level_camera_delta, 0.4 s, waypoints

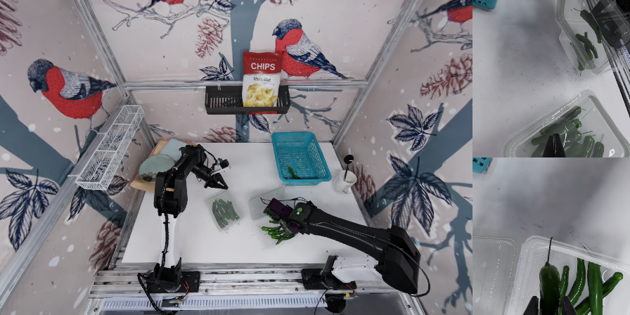R 211 794 317, 14 89 44, 55 30 -78, 16. L -53 774 463, 80 52 -31, -9 -41 -91, 0. Camera 898, 0 77 64, 100 0 0

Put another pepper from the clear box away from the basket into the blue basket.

R518412559482478486499 L500500500500500500500
